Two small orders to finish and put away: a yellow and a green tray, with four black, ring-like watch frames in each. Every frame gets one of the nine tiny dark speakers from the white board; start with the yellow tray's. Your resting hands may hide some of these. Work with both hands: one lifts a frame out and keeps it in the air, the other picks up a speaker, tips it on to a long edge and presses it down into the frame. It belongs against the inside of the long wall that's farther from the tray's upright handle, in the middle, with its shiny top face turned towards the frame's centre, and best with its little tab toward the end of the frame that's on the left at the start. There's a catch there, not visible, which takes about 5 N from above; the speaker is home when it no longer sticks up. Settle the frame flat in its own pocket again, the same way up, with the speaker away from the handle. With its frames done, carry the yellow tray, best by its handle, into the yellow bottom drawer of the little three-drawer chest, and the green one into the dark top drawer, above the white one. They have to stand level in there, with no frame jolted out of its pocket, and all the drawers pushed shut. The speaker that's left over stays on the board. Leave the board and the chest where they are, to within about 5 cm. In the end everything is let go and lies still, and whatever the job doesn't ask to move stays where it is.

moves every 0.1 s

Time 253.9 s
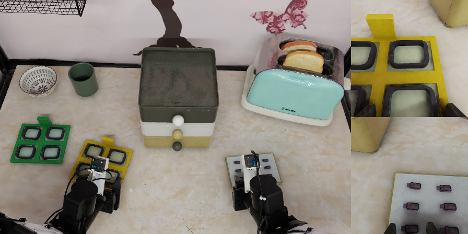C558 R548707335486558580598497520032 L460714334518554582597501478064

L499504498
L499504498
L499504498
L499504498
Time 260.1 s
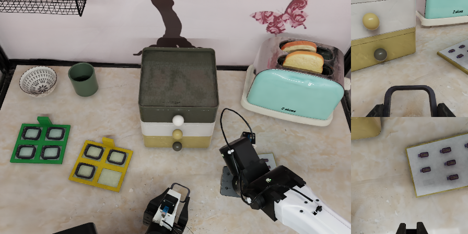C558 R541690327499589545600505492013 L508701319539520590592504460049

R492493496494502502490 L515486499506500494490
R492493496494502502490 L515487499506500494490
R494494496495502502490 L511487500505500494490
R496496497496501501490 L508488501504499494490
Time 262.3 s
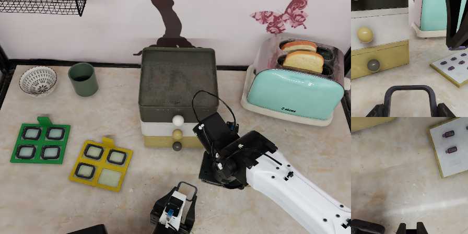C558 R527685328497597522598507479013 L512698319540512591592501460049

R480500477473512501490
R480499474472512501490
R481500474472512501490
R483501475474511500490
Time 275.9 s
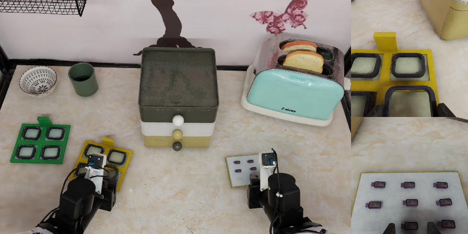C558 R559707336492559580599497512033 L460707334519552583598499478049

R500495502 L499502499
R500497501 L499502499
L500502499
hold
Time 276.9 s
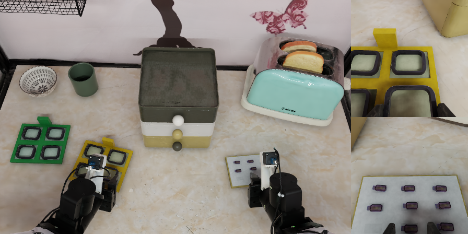C558 R559706336491558581599498512033 L460709333518554582598500478049

R500508503 L500508500
R500511504 L501506501
R500509503 L502499503504500499490
R499508503 L503496505505500498490
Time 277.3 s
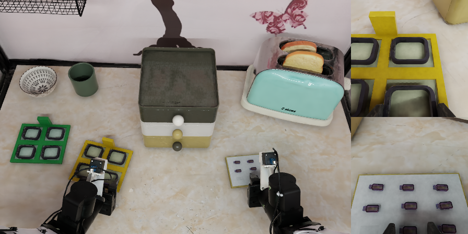C558 R559708337491558581599498512033 L459713332518556581598501478049

R499507504 L503496505505500498490
R499509503 L502498504504500498490
R500509502 L502499503503500499490
R499506501 L501499503
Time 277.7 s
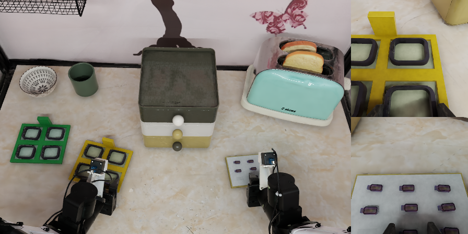C558 R559709338491558581599498512033 L459714333518555582598500478049

R499505501 L502499503
R500505500 L501499502
R500506499 L501498501
R500506499
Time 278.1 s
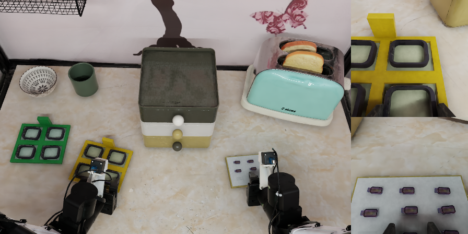C558 R559709338491557582599498512033 L460714333518554582598500478049

R500506498
R500505498
R500503499
R500502499
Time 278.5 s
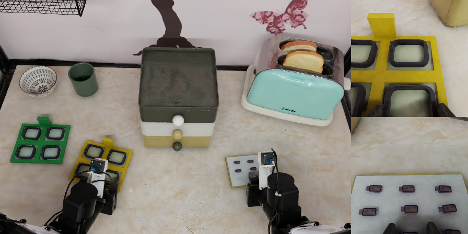C558 R559710338491558581599498512033 L460714333518554582598500478049

R500502499
L500498502
L500499501
L500499501
hold
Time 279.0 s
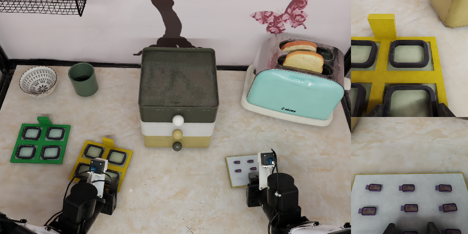C558 R559710338491558581599498512033 L460714333518553583598500478049

hold
hold
hold
hold
R499500498 L500500500500500500514
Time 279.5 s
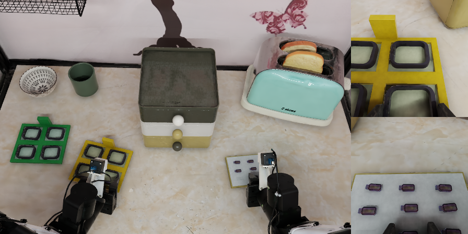C558 R559711338491558581599498512033 L459714333518553583598500479050

R499501497
R499500497 L500500500500500500511
R500500498
L500496500
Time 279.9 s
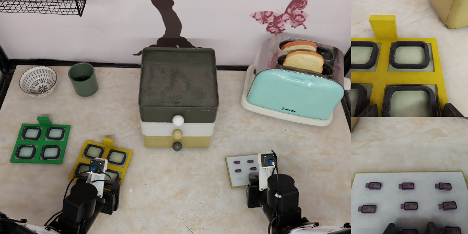C558 R559711337491558581599498512033 L459714333518553583598500479061

L500492500
L498483499
L496473498
L482474503
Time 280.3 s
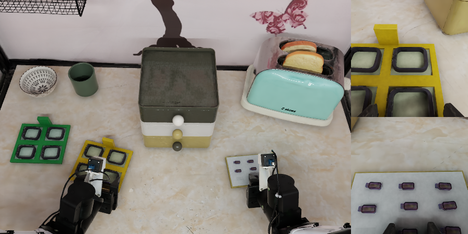C558 R559711337491558581599498512033 L459708333518551584598500479061

L471484506498500500500
L468496507496500501500
L475500505495503501500
L485497505497505500500
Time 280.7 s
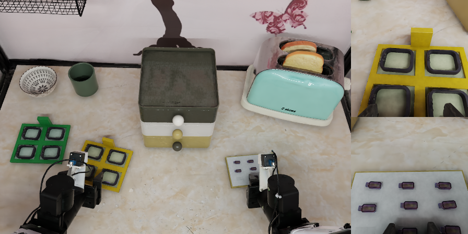C558 R559711337491558581599498512033 L447708335513554583599501484061

L488493506499505499500
L492490507501505498500
L495490507501505498500
L499489507502504498500
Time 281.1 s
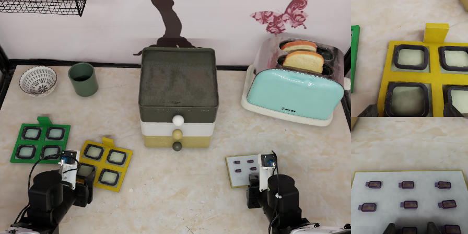C558 R559711337491558581599498512033 L442708335513556582599501483061

L502492507502504498500
L503495506502504498500
L502498506502503498500
L502501507502502498500
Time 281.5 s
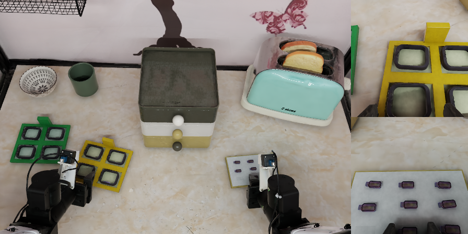C558 R559711337491558581599498512033 L442709336515556581598501482061

L502500507502502498500
L502497506503502498500
L502493505503502498500
L502492505503502498500
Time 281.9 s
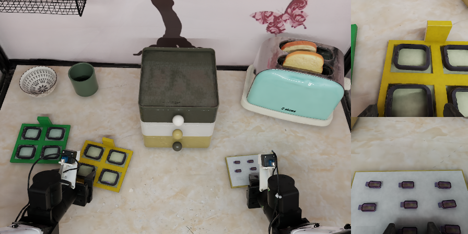C558 R559711337491558581599498512033 L442710336515556582598501482061

L502494503
L502495503
L502495503
L502496503
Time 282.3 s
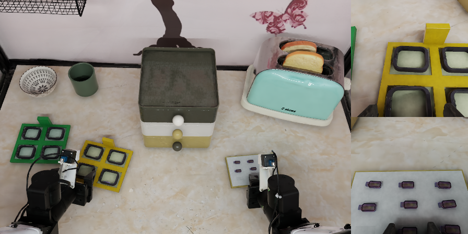C558 R559711337491558581599498512033 L442710337516555582598500480061

L501497502
L501497502
L500497502
L500497502
L500497502
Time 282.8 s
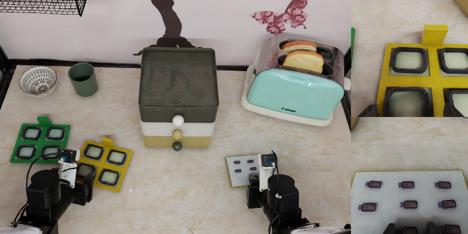C558 R559711337491558581599498512033 L443709337517555582598499480061

L500498501
hold
hold
hold
R500500500500500500485 L499503501
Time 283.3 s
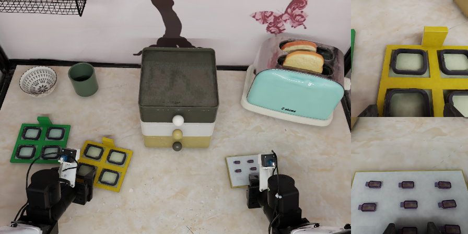C558 R559711337491558581599498512030 L443709337517554582598499480061

R500501500500500500485 L498507501
R500501500500500499483 L498510502
R500501500500500499491 L498514501
R501501500500500499494 L499513500
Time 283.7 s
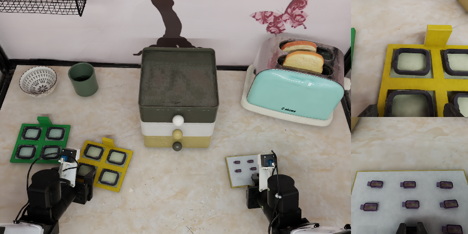C558 R559711337491558581599498513013 L442711338517554583598500480061

R501501500500501499495 L500511499
R501497500 L500508499
R501493500 L500508498
R501485498497502500490 L500507497
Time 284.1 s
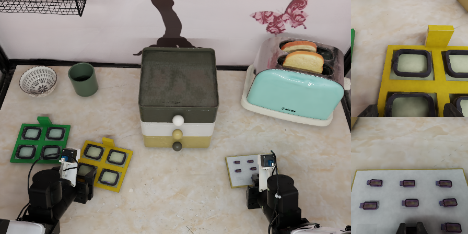C558 R559711336492559580599498512013 L442711339517553583598500480061

R501476497494503501490 L500508496
R498467497491505502490 L500508495
R497466493488506503490 L500509495
R491476485481508502490 L500508495
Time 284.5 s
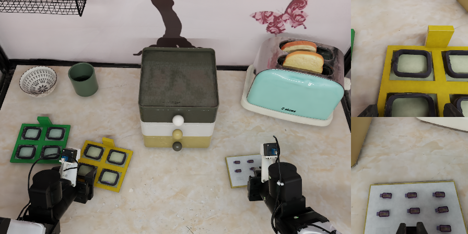C558 R557698337492563578600501509013 L442712339517553583598500480061

R488485478475510502490 L499507495
R483492475472511502490 L500505496
R485494474473513502490 L500503497
R493501478479511501490
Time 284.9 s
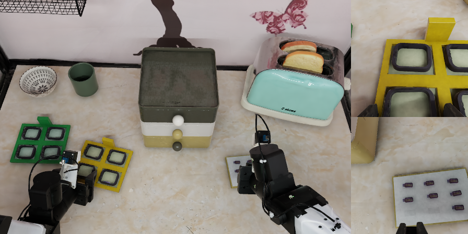C558 R549691334494577563600505502013 L442713338517554582598500480061

R496504479481511500490
R497503482483510499490
R492496487486508500490
R492493491489507501490
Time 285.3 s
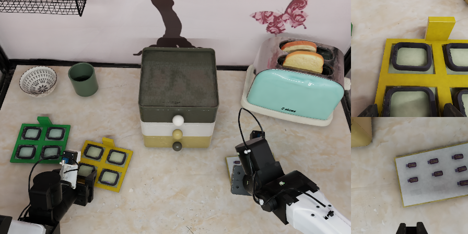C558 R546690330498587550600505495013 L442713338517554582598500480061

R497496493492506501490
R497498493493505500490
R495498494493504501490
R492496496494504501490
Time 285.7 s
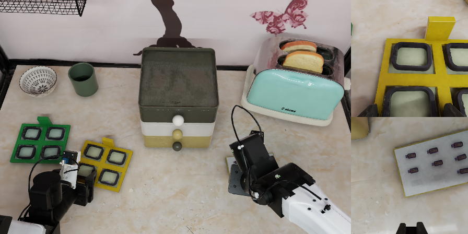C558 R545690328501590543599504490013 L442713338517554582598500480061

R492494497494504502490
R493495497495504502490
R495497498496503502490
R496499498498502501490
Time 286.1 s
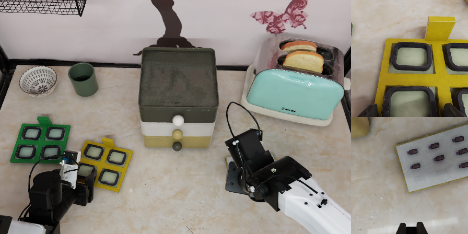C558 R544688327502592539599504487013 L442713338517554582598500480061

R497499500
R497499501
R497498502
R497498503
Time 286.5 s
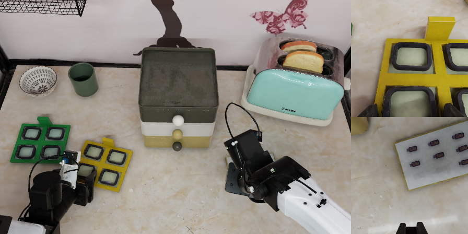C558 R544688326502592538599504486013 L442713338517554582598500480061

R497498503
R498498502
hold
hold
hold
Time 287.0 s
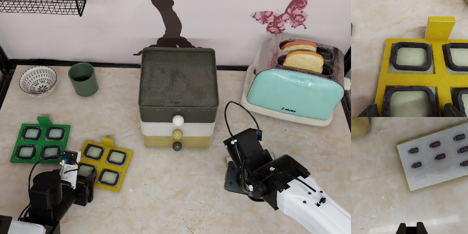C558 R543688327502592539599504486013 L442713338517554582598500480061

R494499499497501501490 L499499501500500500490
R490499497494502502490 L499499501500500500490
R486499496492503502490 L500499501500500500482
R486501493490504502490 L500500501500500500487
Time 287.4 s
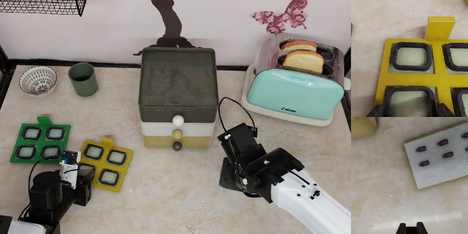C558 R539687328500594535599506484013 L442713338517554582598500480049

R487502491489504501490 L500500501500500500485
R488502490488504501490 L500500501500500500485
R489502489488505501490 L500496501500500500485
R489502488488505501490 L500492500
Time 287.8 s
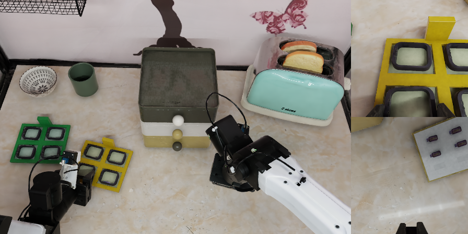C558 R534686327499597526598506480013 L442713338517554582598500480049

R489502488488505501490 L499481498
R489502488488505500490 L498472495
R489502488488505500490 L505468492
R489502488487505500490 L511472489500501500490
